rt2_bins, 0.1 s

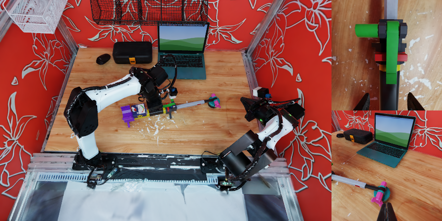R 250 -373 201, 82 50 -29, 52 -86 0, 0. L 267 11 102, 6 -24 -97, -97 -25 1, 48. Camera -154 -33 869, 46 0 -89, 2 -100 1

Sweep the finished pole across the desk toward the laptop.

0 128 128 128 128 128 128 255 128 128 128 128 128 128 126
